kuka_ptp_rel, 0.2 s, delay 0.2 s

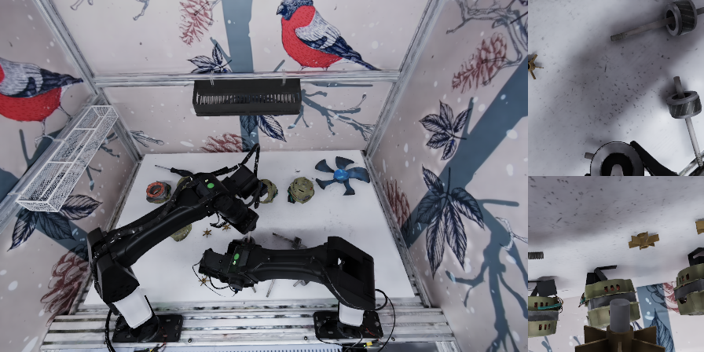R joints 75 101 70 -47 50 -96, 215 0 131, 76 -7 -64, 20 97 12, 44. L joints -50 101 101 -71 4 -9, 241 -7 216, 16 -28 -95, -68 -73 10, 33. Camera -121 -56 880, 64 0 -77, -2 -100 -1

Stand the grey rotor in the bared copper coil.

R: GRIP(0.0)
L: PTP_REL {A1 0.05, A2 -0.03, A3 -0.32, A4 0.31, A5 0.02, A6 0.03}
L: GRIP(32.3)
